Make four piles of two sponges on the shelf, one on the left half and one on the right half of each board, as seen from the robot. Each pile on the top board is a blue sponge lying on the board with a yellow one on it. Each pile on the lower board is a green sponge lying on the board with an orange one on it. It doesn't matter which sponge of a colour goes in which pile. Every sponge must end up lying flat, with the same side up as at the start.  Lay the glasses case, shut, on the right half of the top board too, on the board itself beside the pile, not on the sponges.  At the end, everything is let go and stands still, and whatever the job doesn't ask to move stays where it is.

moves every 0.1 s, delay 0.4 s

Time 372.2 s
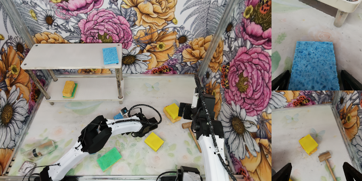C550 R570661361511565576599499486093 L485718373450559564578499562093

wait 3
L501499500501500500461
L501499500501500500461
L501499500501500500478
L501499500500500500488
L500499500500500500488
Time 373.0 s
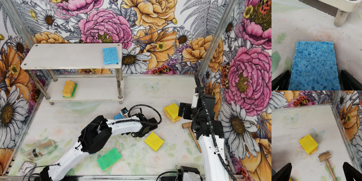C550 R570661361511565576599499486093 L485718373450558564578499562077

L500500500500500500488
R495499497502499500500 L500485500501500499490
R489497494503498500500 L499470500502501497490
R486496492504497499500 L499459501502501496490
R481499493504493500500 L495446502504503494490
R480505493503491500500 L493439504506505493490
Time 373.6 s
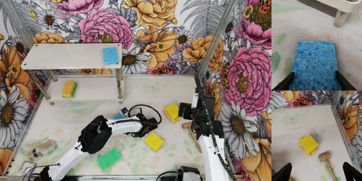C550 R570661361511564576599499486093 L485718373450558564578499562067

R478509494502489500500 L490440505507506493490
R475508495502485499500 L486445507506507494490
R474506496503482499500 L482450507506507496490
R475505497503481499500 L480456505504507497490
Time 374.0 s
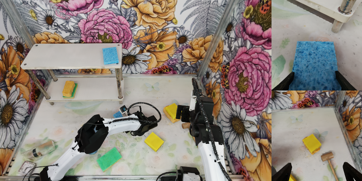C550 R565661357508562578600500491093 L483708372453558566579496561067

R473504497503480499500 L480455505504508498490
R472504498504478498500 L479454504504509499490
R472504498504478499500 L479456503504509500490
R471505498504478499500 L478455502504509500490
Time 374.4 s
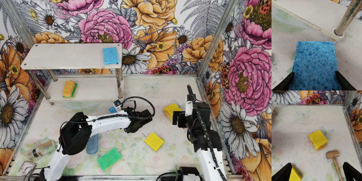C550 R559665354497562578600500504093 L476694373458557571583491556067

R470505498503478499500 L478455502504509500490
R471505498503478499500 L478457502504509500490
R471506497503478500500 L477456502504509500490
R471508497502477500500 L477456501503509500490
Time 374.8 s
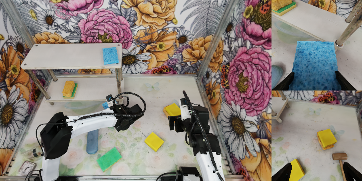C550 R553668352485562577598499520093 L469684372462555574586492550067

R470509497502478500500 L479459501503509500490
R469508496503477500500 L479460500502510500490
R469508495503477501500 L479461499502511500490
R472506495503478501500 L482465499501511499490
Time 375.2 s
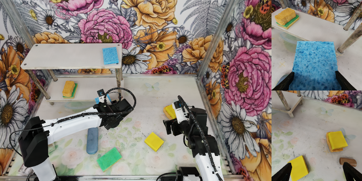C550 R545671350470561573592499539093 L459671371467552578590494543067

R471505495503477501500 L482464499501512498490
R470506493503476501500 L483463499501512498490
R471505493503478502500 L485467499500512498490
R471506492503477502500 L485465500501513498490
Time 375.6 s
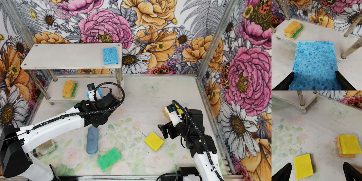C550 R538675348456562566583499556093 L449659370469550581593497537067

R470506491504477502500 L485463500501514498490
R472506492503478502500 L488464500502513497490
R471506490503477502500 L488459501503514497490
R471506490503476502500 L488455503504514497490
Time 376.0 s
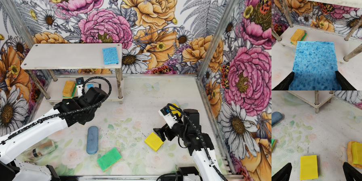C550 R531677346444561557571499571093 L441650369474549583595499531067

R473505490503478503500 L491458504504513496490
R471507488502476503500 L490456507504514496490
R468508486502474503500 L489456510503516497490
R474505488502479503500 L494464510503514497490
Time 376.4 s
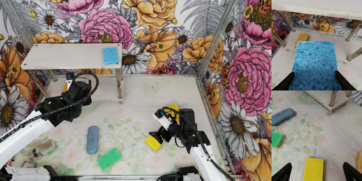C550 R524680343434561545555498583093 L432642369478550584597502525067

R474504488502479504500 L495464513504514497490
R473504488502478504500 L495465517503515497490
R475504488501479504500 L496467517504513496490
R474503488501479504500 L494465522505512496490
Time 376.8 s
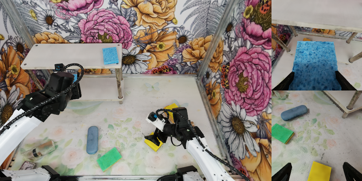C550 R517685340426561529537500593093 L423633372481551584598502520067

R474499489502478505500 L495467525505513497490
R474497489502479505500 L496467526505512496490
R473498490502479505500 L492468530506511497490
R473498489502478505500 L493469532506512497490
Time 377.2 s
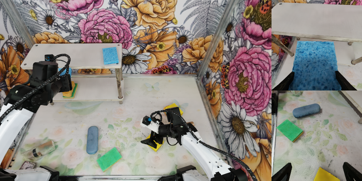C550 R512688338423561517522501597093 L418628375485553583599503516067

R474498489502479505500 L493469533506511497490
R474499489501478505500 L492472535506510497490
R474500487500478505500 L492474536506511497490
R475501487499479505500 L491476534507510497490
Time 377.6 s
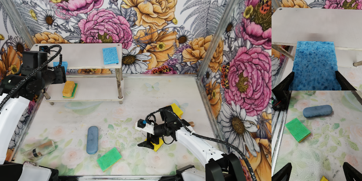C550 R505691335420561503504501600093 L411624383488555582599503513067

R475502484498478505500 L489478536507509498490
R475503482497477505500 L489481536507509498490
R478501483497480504500 L493480532508509498490
R478503482496479504500 L493484533508509498490
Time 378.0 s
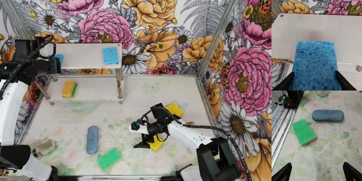C550 R498693333421560489485499599093 L404622393489558581599502511067

R477503480496478503500 L493486536508509498490
R482502483495482503500 L497482529510508498490
R483505481494483503500 L499482531512507499490
R484507479493484502500 L502480532514507500490
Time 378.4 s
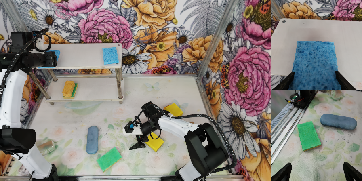C550 R491695331424559473464497593093 L396624404491560579599502510067

R485505481493486502500 L504474530515507500490
R487505482494489502500 L504474525516507500490
R490503486495492502500 L505475515516506499490
R491503487494494502500 L506479512515506499490
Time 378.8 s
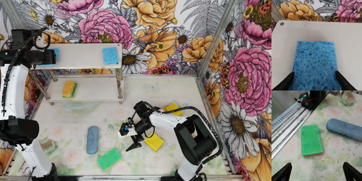C550 R484698329429558461449495586093 L393627411492561579600502509067

R492503488494495502500 L507478510514506499490
R495501490494496501500 L507477509513506499490
R495500490494497501500 L506480510511506499490
R496499491493497501500 L506481508510505499490
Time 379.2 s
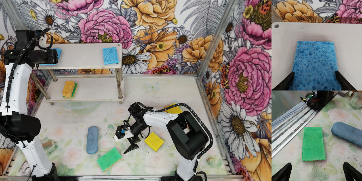C550 R481701326432558455442495581093 L392631415493561579600502508067

R496499490493498501500 L506484507509505499490
R497500490493498501500 L506487508508505499490
R497500490493498501500 L506489508507505499490
R497500489493498500500 L506492508506505499490
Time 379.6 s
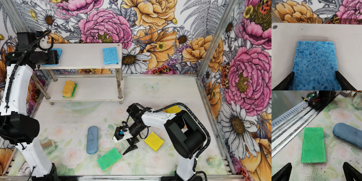C550 R480702326433558454440494580093 L392631416493559581600502508067

R498501489492498500500 L506493508506505498490
R498501489492498500500 L506493507505505498490
R499501489492498500500 L506493506505505498490
R499500490492498500500 L506494505504505498490
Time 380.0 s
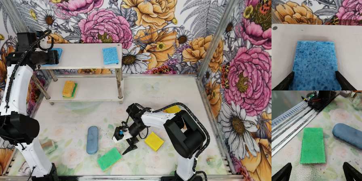C550 R480702326433558454440493580093 L392631417493558581600501508067

R499500491493499500500 L506493505504505499490
R500498493495499500500 L506493505504505499490
R499497496 L506493505504505499490
R500498498 L505493505504504499490
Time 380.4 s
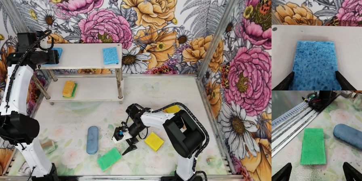C550 R480702325433557453440495580093 L392631417493557582600501507067

L504493504504503499490
L503493504504502500490
L501494503503501500490
L500494501
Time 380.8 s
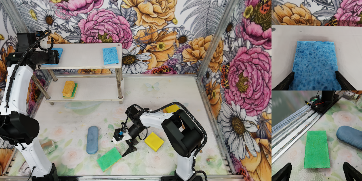C550 R479702323433554449439499579093 L393631418496557582600500505067

L499494500
L499494500
L499494500
L499495500
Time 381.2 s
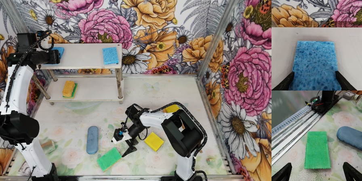C550 R479702323433554449439499579093 L394631419498555583600500502067

L499495500
L499495500
L499496500
L499496500
L499496499
L499496499
L499496499
L499496499
L499497499
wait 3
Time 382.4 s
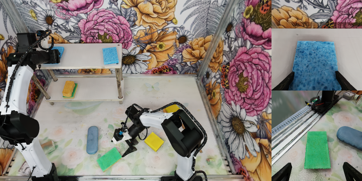C550 R479702323433554449439499579093 L394630419498554584600500502067

R492496501504500502500 L500500500500499500528
R484492501507500505500 L500500500500499500528
R478494497506500505500 L500500500500499500520
R475496493505501504500
R479503490502501502500
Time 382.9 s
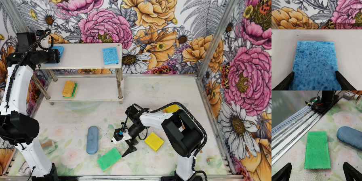C550 R479702323433554449439499579093 L394630419498554584600500502070

R483510488500502499500
R490518491499503498500
R494526494499503497500
R499530497498503497500
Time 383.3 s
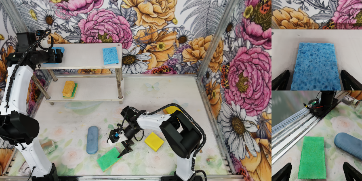C550 R472701320432553450437493577093 L393630419497554584600500503093

R501528498499502497500
R501521498
R501516498
R502515497500501499500
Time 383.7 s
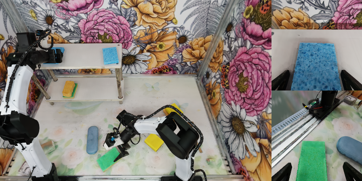C550 R469707318432554449438496578093 L393630419497554584600500503093

R504515496499501498500
R504514496498501497500
R504513495498500497500
R504513495498500497500
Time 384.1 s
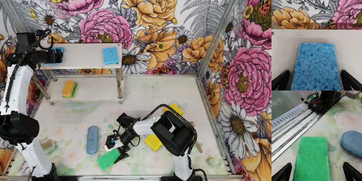C550 R469711318432554450438496579093 L393630419497554584600500503093

R504513495
R504509496
R503506496
R503505496
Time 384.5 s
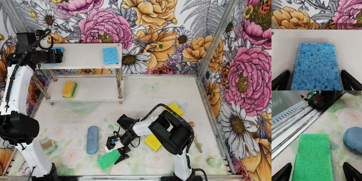C550 R470715317433554449438499579093 L393630419497554584600500503093

R503505496
R504505496
R504505496
R503504496
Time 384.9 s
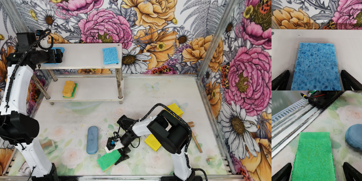C550 R470716317434554449438499579093 L393630419497554584600500503093

R502503498
hold
hold
hold
hold
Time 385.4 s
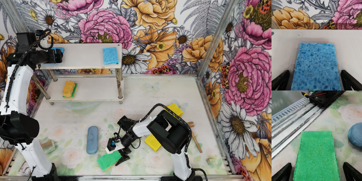C550 R471717316434555448438500579093 L393630419497554584600500503093

R500500500500501500460
R500500500500501500460
R500500500500501500471
R499499501500500500492
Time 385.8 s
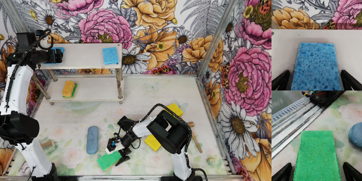C550 R471717316434555448438500579093 L393630419497554584600500503093

R499498501500500500492
R499498500500500500493
R498484502502500502490 L501483489502501500500
R498469503503500503490 L502467478504501500500
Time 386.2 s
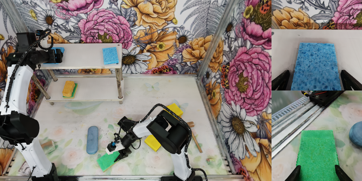C550 R471718316434555449439500579055 L393630419497554584600500503093

R498452509504504505490 L503455464504500500500
R498438515505507508490 L503450453
R495441526505512509490 L502465452500500500500
R494451534505515509490 L501485457496500499500
R493467532503515507490 L500505470492500499500
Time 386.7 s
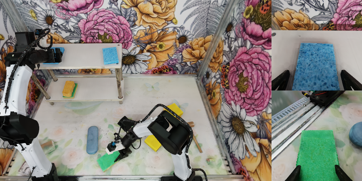C550 R471714316434555450439499579054 L394624416497552586600500503093

R490474537502518506490 L500517477491500499500
R488477541502521506490 L500524479490500499500
R488482545500525504490 L500523477491500499500
R488486547499527503490 L499516476494500499500
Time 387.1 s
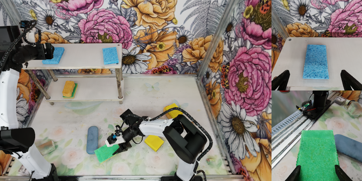C550 R470700322425552459448492585054 L394609403496545589600501504093

R487487548499527502490 L499513477496500499500
R487487550499528502490 L499515480497499499500
R488488551499529502490 L499518484
R487488553499530502490 L499520487
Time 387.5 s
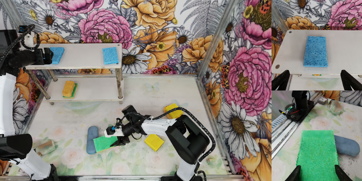C550 R467697333417551476468493595054 L395612395496550586600500505093

R487488555500530502490 L498522488498499500500
R486485556501530502490 L498522488
R485481557502530503490 L498523488498498500500
R485480557503530503490 L497524488498497500500
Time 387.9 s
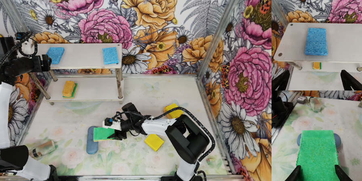C550 R465697343415553495493498600054 L395616387495552585600500506093

R485480556503530503490 L497525488498497500500
R484480554504529503490 L497527487497497499500
R484479555505529504490 L497527487497497499500
R484478556505530504490 L497526487497497499500
